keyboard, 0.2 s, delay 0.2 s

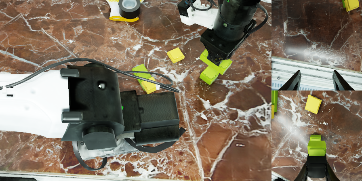R 181 608 412, 1 100 3, 66 -3 75, 31. L -45 588 212, -1 97 26, 99 -3 15, 54. Camera 711, 0 88 47, 100 0 0

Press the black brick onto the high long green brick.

R> d1 f6 s1 x13 L> x1
